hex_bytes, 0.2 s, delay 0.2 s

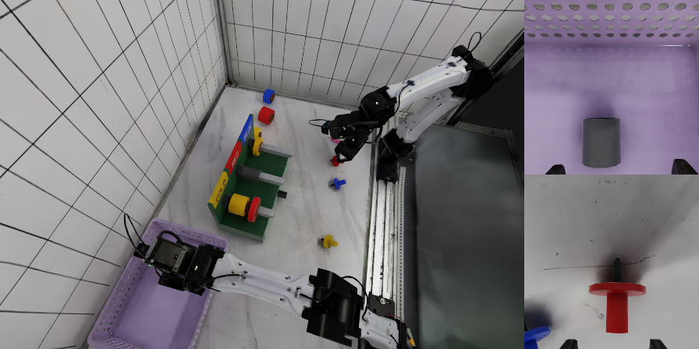R 290 726 503, -8 100 5, 64 2 77, 46. L -245 700 121, -54 83 15, 27 0 96, 61. Camera 798, 0 86 50, 100 1 0

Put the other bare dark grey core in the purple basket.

7F680B8397FA7F87FD80E7229B96137DD7ED802554
